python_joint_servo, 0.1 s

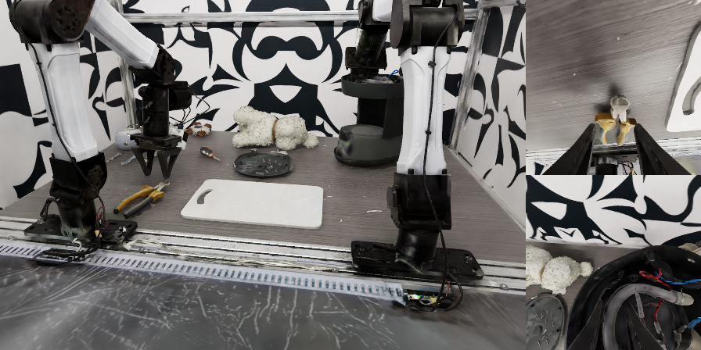R joints 9 109 103 -38 2 2, 528 -235 241, 71 7 -70, 10 -100 0, 25. L joints -15 90 54 -61 0 -4, 209 241 56, -15 3 -99, -21 -98 0, 45. Camera -550 -138 393, 91 15 -39, 16 -99 0
right.servo_j([0.153, 1.905, 1.795, -0.663, 0.031, 0.030])
right.gripper.move(0.025)
left.servo_j([-0.255, 1.572, 0.949, -1.060, 0.000, -0.069])
left.gripper.move(0.045)

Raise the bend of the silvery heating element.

right.servo_j([0.118, 1.897, 1.807, -0.666, -0.073, 0.088])
right.gripper.move(0.000)
left.gripper.move(0.046)
